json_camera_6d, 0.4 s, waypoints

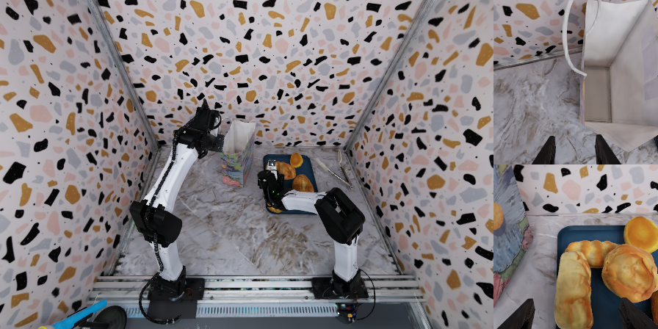R 116 46 990, 10 -44 89, 99 5 -9, 73. L -127 -90 828, 10 -7 99, 98 18 -9, 34. Camera 896, 2 -64 -77
{"right": {"position": [0.116, 0.046, 0.990], "rotation": [0.010, -0.898, -0.439, 0.995, 0.052, -0.086], "gripper": 0.073}, "left": {"position": [-0.127, -0.090, 0.828], "rotation": [0.176, -0.981, -0.088, 0.979, 0.183, -0.091], "gripper": 0.034}}

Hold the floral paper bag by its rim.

{"right": {"position": [0.117, 0.045, 0.989], "rotation": [0.012, -0.898, -0.440, 0.994, 0.059, -0.093], "gripper": 0.072}, "left": {"position": [-0.119, -0.094, 0.838], "rotation": [0.194, -0.978, -0.072, 0.975, 0.200, -0.098], "gripper": 0.034}}
